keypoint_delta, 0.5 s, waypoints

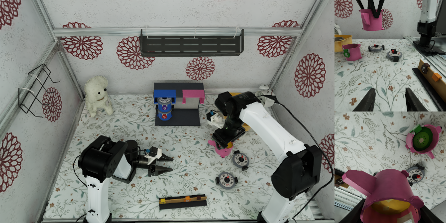R 238 710 424, 1 100 -1, 82 0 58, 68. L 11 811 375, 99 7 -8, -8 -1 -100, 41. Camera 897, 0 77 64, 100 0 0

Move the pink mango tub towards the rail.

R401595504527501532458500490 L500500500500500496500500505
